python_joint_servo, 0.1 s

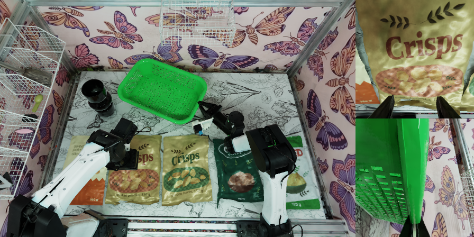R joints 17 132 57 75 -29 -91, 495 -78 99, 71 71 0, 0 0 100, 7. L joints -23 84 59 -65 0 -23, 220 212 102, 0 -2 -100, 1 -100 2, 53. Camera 19 14 897, 45 1 -89, 1 -100 0
right.servo_j([0.290, 2.305, 0.992, 1.303, -0.504, -1.586])
right.gripper.move(0.007)
left.servo_j([-0.395, 1.462, 1.036, -1.141, 0.002, -0.400])
left.gripper.move(0.053)

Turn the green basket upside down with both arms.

right.servo_j([0.285, 2.301, 0.990, 1.341, -0.510, -1.543])
right.gripper.move(0.000)
left.gripper.move(0.052)
